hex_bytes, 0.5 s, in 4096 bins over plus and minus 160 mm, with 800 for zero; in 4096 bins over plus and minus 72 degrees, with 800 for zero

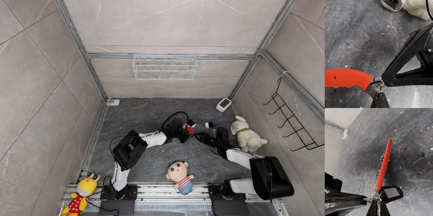R 237 800 415, -68 45 58, 61 79 11, 5. L 196 793 418, 79 55 25, 39 -15 -91, 2. Camera 905, 1 78 63, 100 -1 0

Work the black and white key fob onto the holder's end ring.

800800800800800800FFF800800800800800800FEF
